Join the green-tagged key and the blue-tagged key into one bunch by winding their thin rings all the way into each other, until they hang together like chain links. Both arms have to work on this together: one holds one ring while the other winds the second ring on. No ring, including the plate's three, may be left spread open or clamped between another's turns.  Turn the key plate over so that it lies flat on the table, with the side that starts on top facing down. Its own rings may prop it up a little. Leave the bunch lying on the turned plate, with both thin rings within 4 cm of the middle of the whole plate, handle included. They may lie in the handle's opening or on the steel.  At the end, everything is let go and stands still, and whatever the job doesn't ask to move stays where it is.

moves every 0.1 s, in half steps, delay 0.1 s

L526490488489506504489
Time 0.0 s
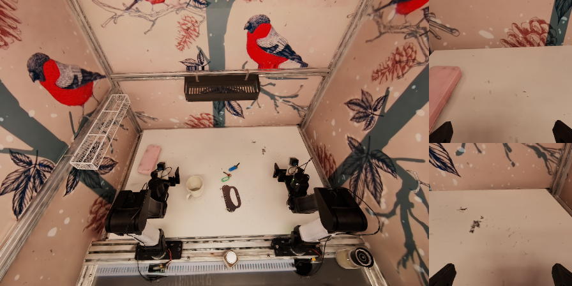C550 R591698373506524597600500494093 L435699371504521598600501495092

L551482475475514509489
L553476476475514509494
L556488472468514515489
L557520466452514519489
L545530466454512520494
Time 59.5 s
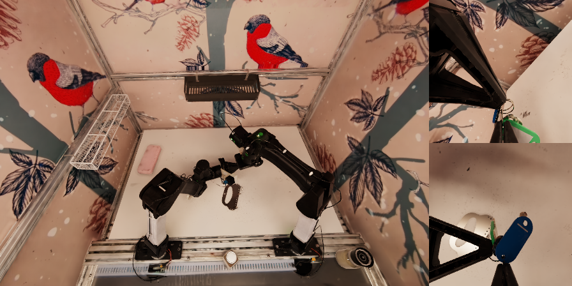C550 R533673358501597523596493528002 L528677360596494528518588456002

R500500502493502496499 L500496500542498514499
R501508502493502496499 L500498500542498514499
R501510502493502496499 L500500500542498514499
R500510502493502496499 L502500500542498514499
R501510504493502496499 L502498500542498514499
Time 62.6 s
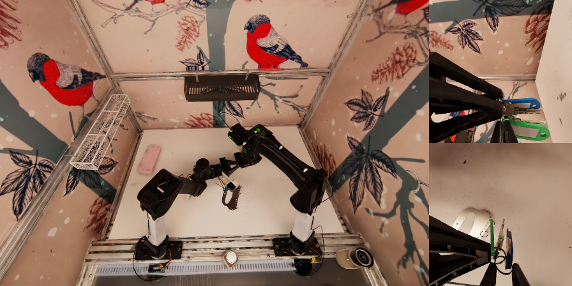C550 R533673358504599516596492527017 L528674360596494528505600505001

R529484488519496515500 L500508500
R556490489521502517500 L500508500
R577490496521510515500 L500504500
R578492508521514515500 L500508502
R552496508516508512500 L500510502
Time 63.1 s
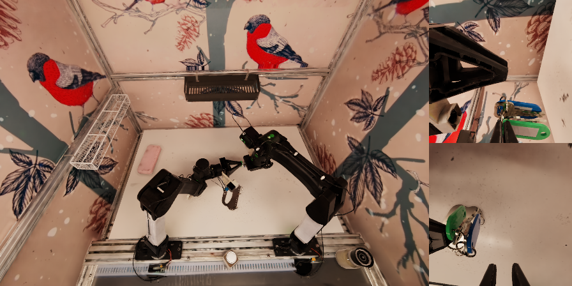C550 R544674355501598521597494523017 L528674360596493527506600506001

R552500506516508512500 L498512500485498505499
R556500505516510510500 L498516500474496504499
R574504499516512510500 L499518498466496506499
R559494502516510510500 L499520498470496505499
R557496503517508508500 L496528499467494509499
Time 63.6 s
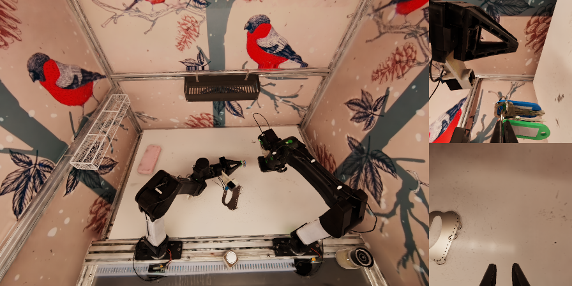C550 R559677355500596526599496511017 L528673360596495528506600498001

R557500503517508508500 L499532498463494510499
R572508501517510506500 L497534495459492509499
R557500501517508506500 L499530494465494508499
R554498505518506504500 L499534494465494508499
R556500505519506505500 L497538493463494510499
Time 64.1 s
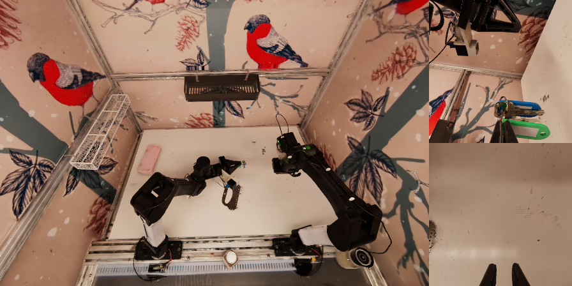C550 R574679355502595531600498501017 L527674360595502532504598482001

R571506503519510505500 L498536491460492511499
R557502503518508502500 L498530491467494509499
R554498507518506500500 L498530491465494508499
R557500510520506501500 L497532493463494508499
R573506505520510501500 L498532491461492509499
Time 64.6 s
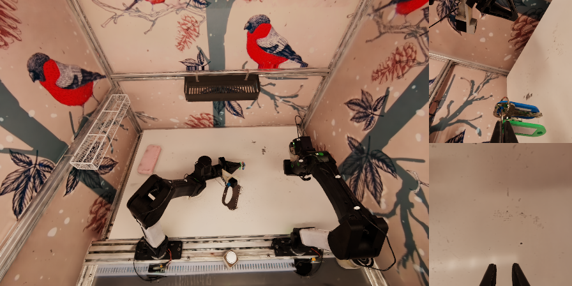C550 R587681354504593536600499491017 L527677360593511535503594465001

R558500506518506500500 L500524492470494507499
R522492509516498500500 L500522492463490510499
R499488512515492499500 L499522494456488510499
R490490508512492501500 L500524492448484510499
R491492504510494500500 L498524491446482512499
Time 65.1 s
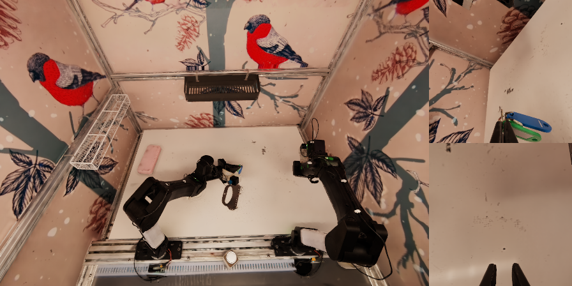C550 R597683354508591540599499485017 L526680359590522537502584446001

R491490502510496500500 L496532491443480513499
R491490502508496502500 L496536491441480515499
R493490503508496502500 L494536490441478517499
R493496504 L493536488442476517499
R495500503 L491536486444474518499
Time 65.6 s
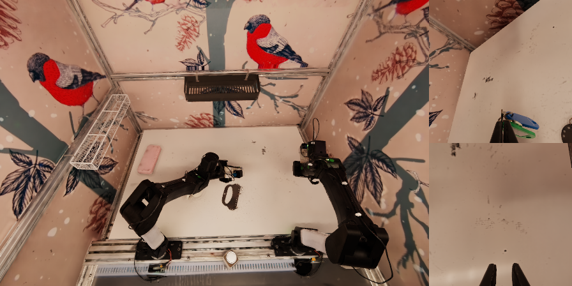C550 R597682354507590543599499486017 L527682359584539538505564423001

L490536483444474518499
L489536485446472520499
L489536485446470520499
L489538485447470522499
L488548483447468524499
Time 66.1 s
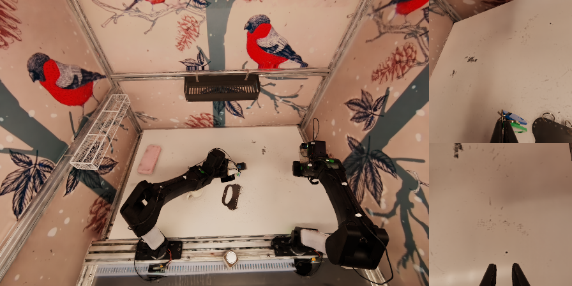C550 R596682355506589544599500487017 L526684358575555537516540410001

L486556482446468528499
L484566482446466530499
L482568479447464533499
L480566479449464533499
L481562477451462534499
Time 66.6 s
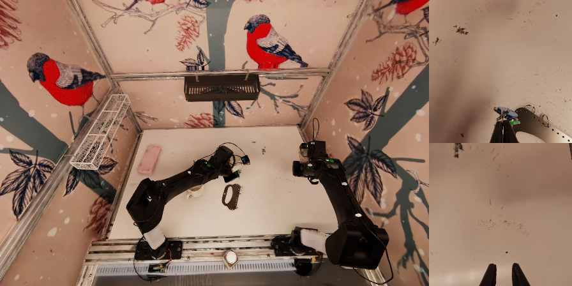C550 R596682355506589544599500487017 L526687358561572534531517407001

L478560478455462534499
L478554478464472529499
L476554478466472529499
L476554478466470531499
L482548481473476528499
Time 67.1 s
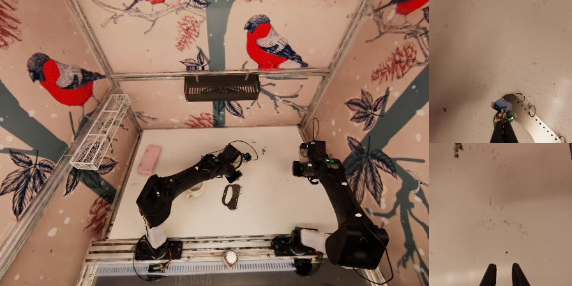C550 R596682355506589544599500487017 L525691357545585529548504413001

L484542482480484522499
L480538481485492519499
L485532486489496514499
L491530487491500512499
L492528490493502511499
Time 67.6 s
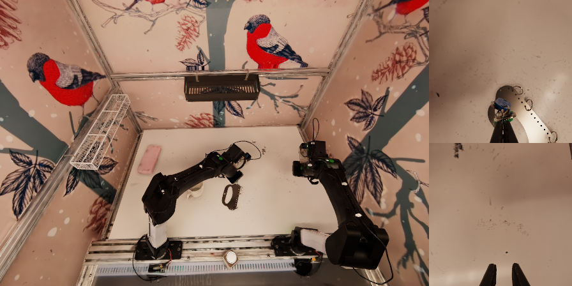C550 R596682355506589544599500487017 L524693355537589525556500417001

L494524490494502509499
L496516493496502507499
L499506496
hold
hold
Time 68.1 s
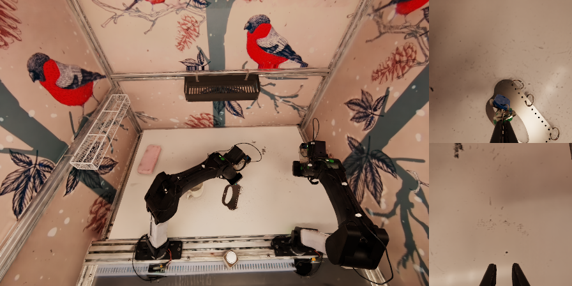C550 R596682355506589544599500487017 L523697354533592522556500417001

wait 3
L501528502
L501556504
L495572486
L489578469
L487560458
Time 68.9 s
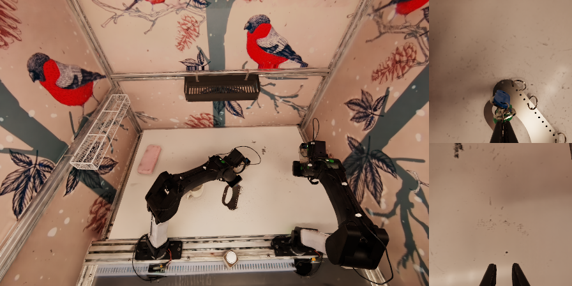C550 R596682355506589544599500487017 L522704353532592521555500417001

L493534459504500493499
L497510470507498489499
L497496479507496489499
L501490486509494490499
L499494485506496491499
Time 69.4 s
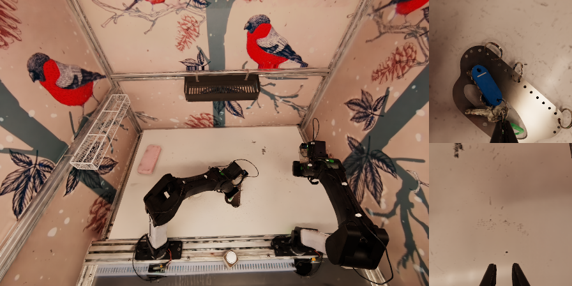C550 R596682355506590544599500487017 L519714344530593520554500416001

L497498487504496493499
L496494491504496493499
L497494493504496493499
L496496491504496493499
L496500491504496493499
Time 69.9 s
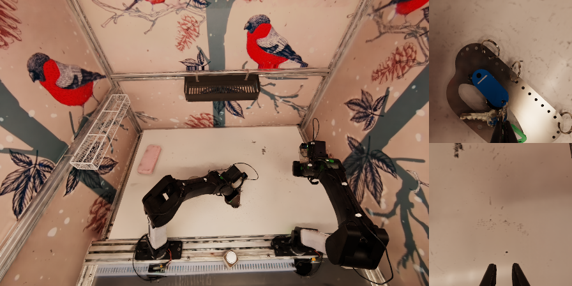C550 R596682355506590544599500487017 L519716342531593521554501416001

L495502488503498495499
L494498492
L495492495
L497490497501496494499
L497488497501496494499
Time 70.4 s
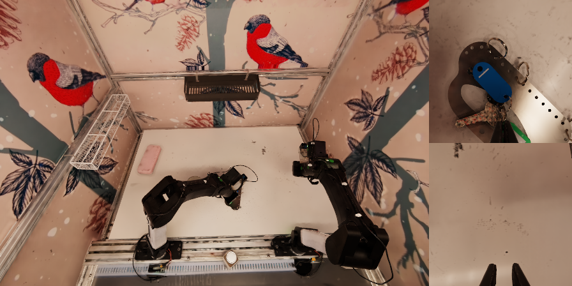C550 R596682355506590544599500487017 L519718341532592521554501416001

L497488497
L497488497
L497490497
L500492500
hold
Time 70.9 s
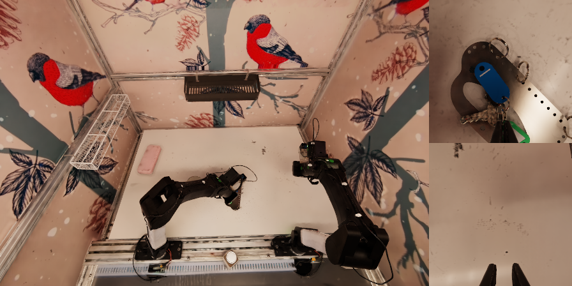C550 R596682355506590544599500487017 L518717341533592522556500417001

hold
hold
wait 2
L498500500500502502522
L498500500500502502522
L498500500500500502516
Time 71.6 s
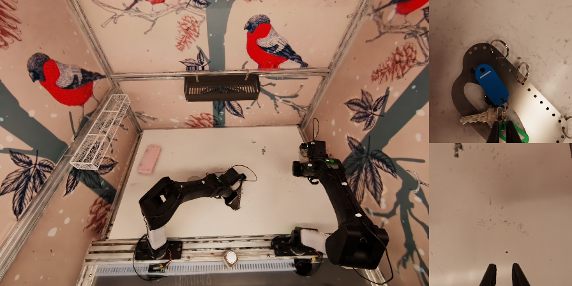C550 R596682355506590544599500487017 L519716341534591523556500417014

hold
hold
hold
L493468494
L486434490
L470410480
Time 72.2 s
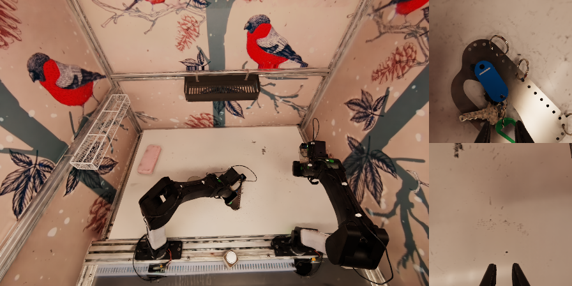C550 R596682355506590544599500487017 L517715340532592522556500417022

L459400472
L443414462
L434428456
L429440452496502507500
L428442450494502509500
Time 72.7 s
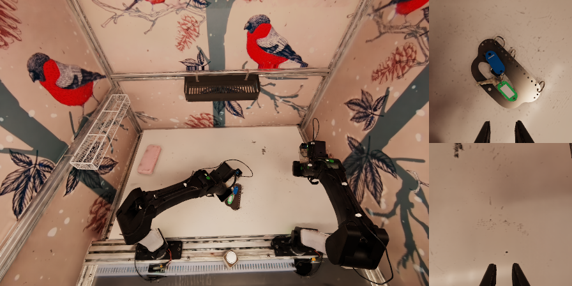C550 R596682355506590544599500487017 L511695336537590525556500417022

L445468462494502509500
L464494477494502509500
L484510490494502509500
L493514496496500507500
L496510499
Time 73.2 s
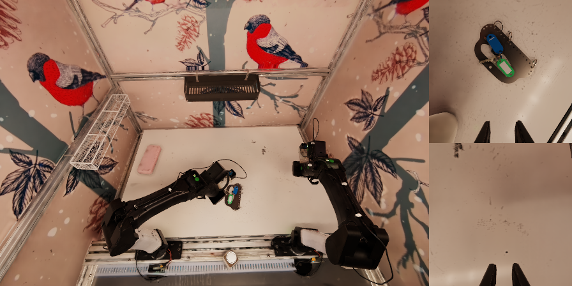C550 R596682355506590544599500487017 L503688330535591524555500417022

L498510501
L500508502
L502508500
L502506500
hold
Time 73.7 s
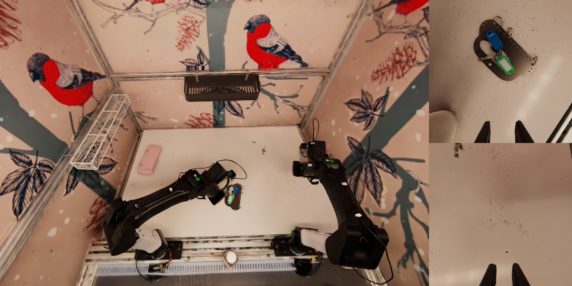C550 R596682355506590544599500487017 L503689330533592523555500417022

hold
hold
L515512514493490503500
L529528525484480506500
L541540536479470511500
L541546536474464512500
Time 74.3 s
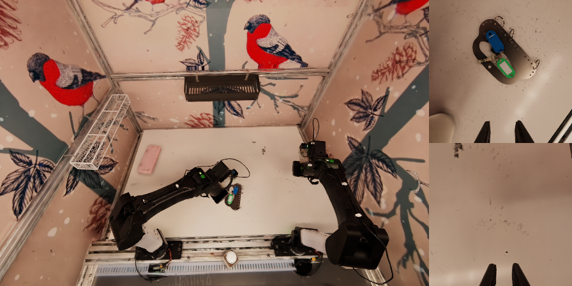C550 R596682355506590544599500487017 L506692332530593520559499419022

L537546535476460515506
L533546535476458515506
L531552534477456517506
L527556533477454519500
L522556530479456520500
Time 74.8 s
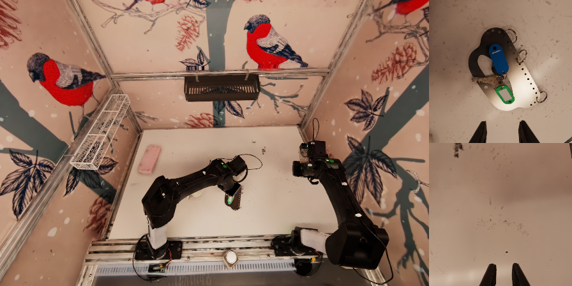C550 R596682355506590544599500487017 L516702340517598511575494434030

L515552524481460520500
L508544520483466519500
L495528511489474514500
L492524508491478512500
L490522506491480512500
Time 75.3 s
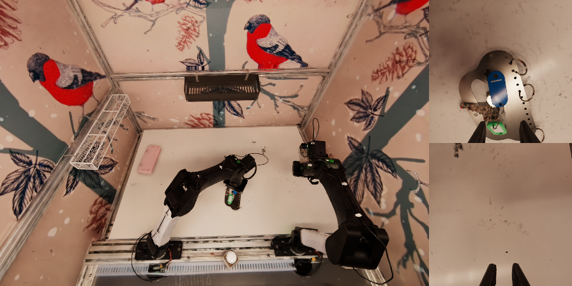C550 R596682355506590544599500487017 L523711345508600505586495450030

L495524511493482513500
L494526509493484513500
L488524505493486513500
L490520506493486513500
L490520506493486511500
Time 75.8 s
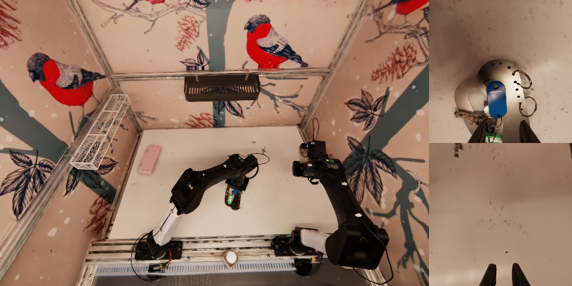C550 R596682355506590544599500487017 L525714347504600502590497456030

L490520506493486513500
L485518503493490511500
L483514502496492509500
L480510499496494509500
L482508500496494507500
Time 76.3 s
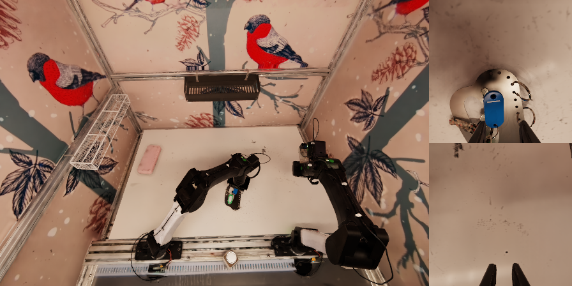C550 R596682355506590544599500487017 L526716348502600501592498460030

L482508500496494507500
L484508500496496507500
L485508501498496508500
L490506500
L496502499
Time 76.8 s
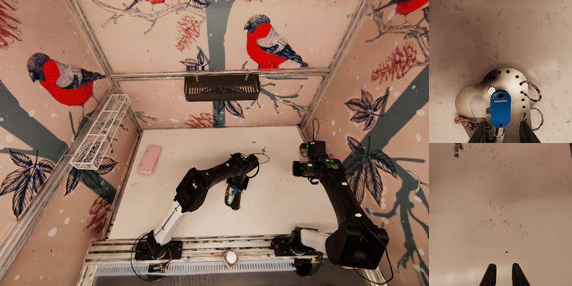C550 R596682355506590544599500487017 L524717348499600499592501462030

L499500498
L502498499
L502500499
hold
L490488481513496497500
L480476464526494494500
L481470467524494493500
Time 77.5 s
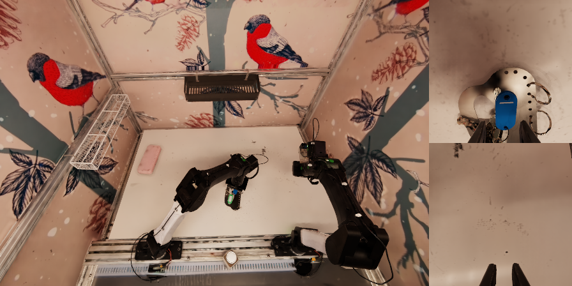C550 R596682355506590544599500487017 L521719347496600500593504464030

L502452474535492482500
L511456486539490476500
L494474480536488480500
L501480486531490481500
L509484496529492480500
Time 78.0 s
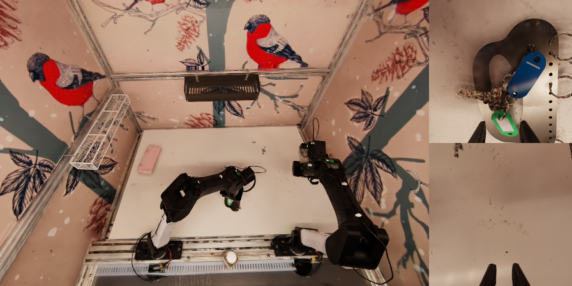C550 R596682355506590544599500487017 L515717338497599514595507468030

L512484501525492481500
L510484500523494483500
L509484498521494482500
L507482496520494484500
L506482493518496484500
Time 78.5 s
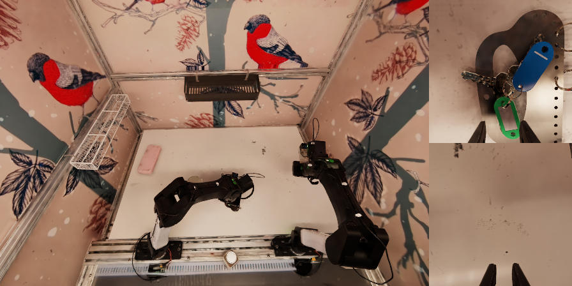C550 R596682355506590544599500487017 L514719336501597525596506473030

L509480498516496485500
L510480502513498487500
L513478505511498488500
L511478505509500490500
L508478502508502492500
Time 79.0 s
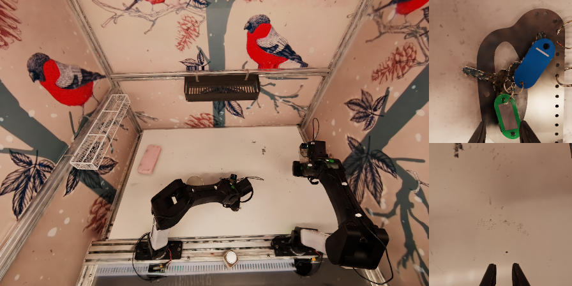C550 R596682355506590544599500487017 L514719335503596529597505475030

L506478499506502491500
L506480499506502493500
L506488501503502495500
hold
hold
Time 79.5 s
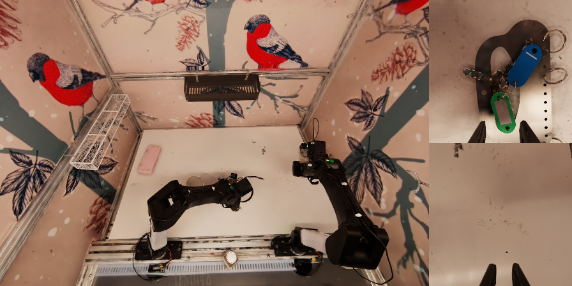C550 R596682355506590544599500487017 L515716335507594532597501475030

hold
hold
hold
L498472491
L496444483
L490412471504506499500
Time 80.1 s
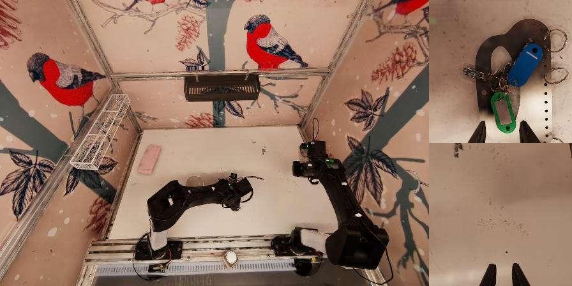C550 R596682355506590544599500487017 L514716334507595532597502475030

L490390465511512496500
L483384461514516495500
L479388460515518499500
L481428475510512502500
L486464489505506505500
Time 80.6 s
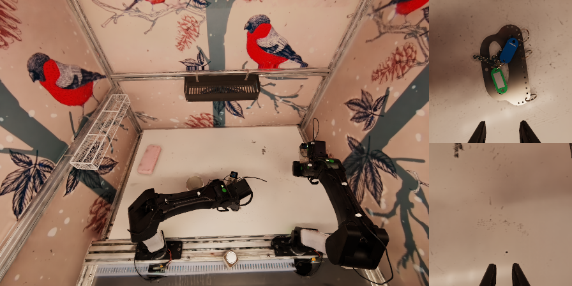C550 R596682355506590544599500487017 L513695327515591538594498466030

L490492500500502508500
L494500501501502506500
L499498504
L501496504
L501496502
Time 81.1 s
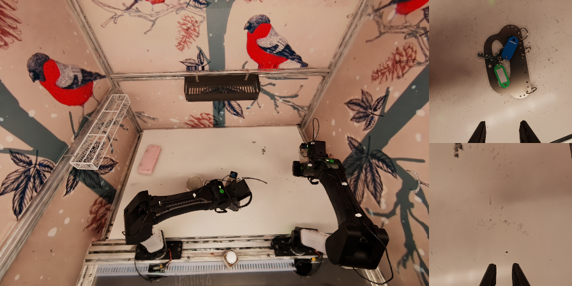C550 R596682355506590544599500487017 L511693326514591539593501464030

L503498503
hold
L502504500
L500506500
L500506500
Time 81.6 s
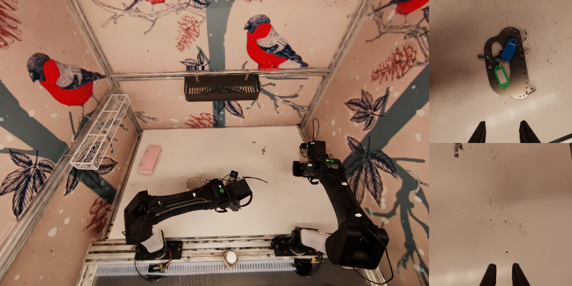C550 R596682355506590544599500487017 L512692326514591539593501464030

hold
hold
hold
hold
hold
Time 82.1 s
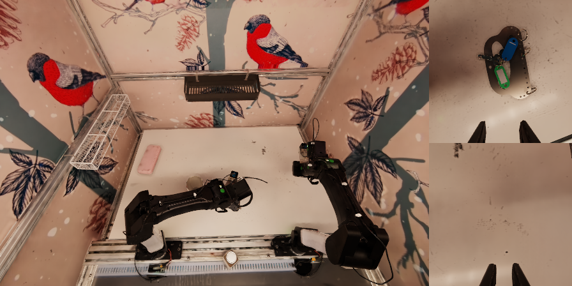C550 R596682355506590544599500487017 L512692326514591539593501464030

hold
hold
hold
hold
hold
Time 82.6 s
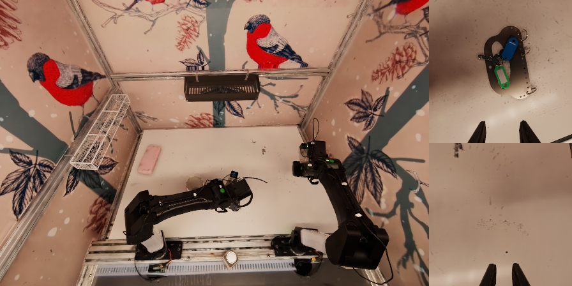C550 R596682355506590544599500487017 L512692326514591539593501464030

hold
hold
hold
hold
hold
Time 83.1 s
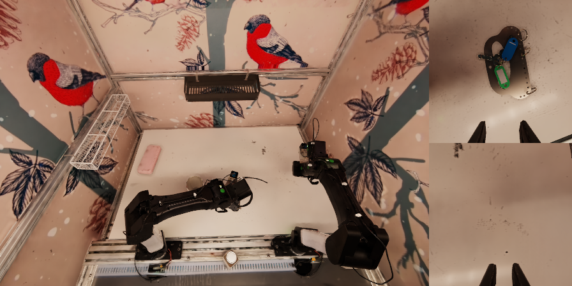C550 R596682355506590544599500487017 L512692326514591539593501464030

done
